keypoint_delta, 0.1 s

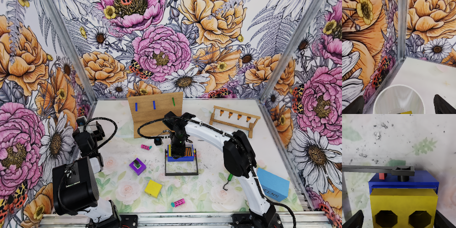R 25 816 452, -16 99 -2, -2 1 100, 79. L -403 708 523, -39 14 91, 92 0 39, 81. Camera 880, 0 76 65, 100 0 0

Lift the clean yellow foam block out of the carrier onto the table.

R499494501499501507500499498 L500500500496500498504500502
